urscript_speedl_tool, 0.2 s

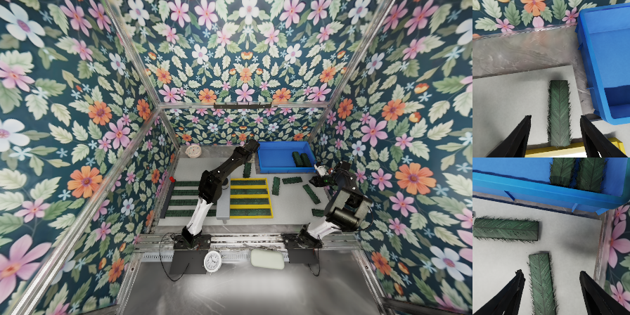R 518 788 445, -12 88 46, 98 2 21, 63. L 73 741 602, 7 80 60, 99 1 -14, 58. Camera 898, 0 77 63, 100 0 0

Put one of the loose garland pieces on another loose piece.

speedl(in_tool([-0.080, -0.017, -0.026, 0.06, 0.01, -0.05]), a=5) # right
rq_move(78) # right
speedl(in_tool([0.000, 0.000, 0.000, 0.00, 0.00, 0.00]), a=5) # left
rq_move(93) # left
